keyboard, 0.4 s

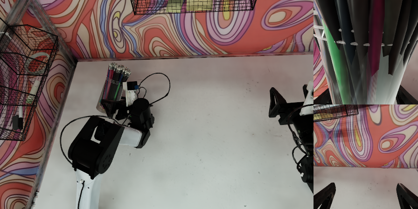R 295 593 362, -10 5 99, 99 13 9, 89. L -282 760 474, -81 4 58, 42 73 54, 86. Camera 846, -12 86 50, 99 13 0

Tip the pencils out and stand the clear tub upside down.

L> d42 f2 w6 k14 e5 j7 x12
